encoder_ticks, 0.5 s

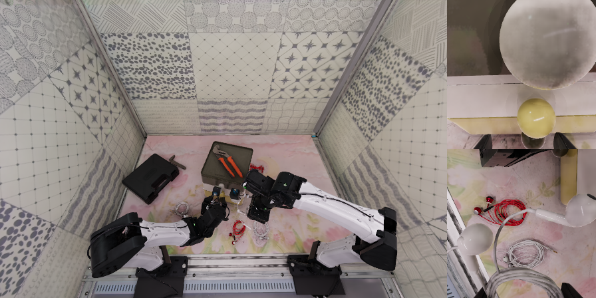R joints 58 82 79 -72 0 -13, 154 -58 197, 11 21 -97, 94 -34 3, 55. L joints -61 77 23 20 -42 -21, 247 81 102, 87 -22 -44, -26 -96 -4, 50. Camera -101 57 878, 64 0 -77, -1 -100 0
2709,2983,2947,1224,2046,1905,55,1349,2923,2304,2276,1565,1809,50

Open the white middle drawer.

2709,2983,2946,1224,2046,1905,35,1373,2962,2318,2354,1603,1838,50
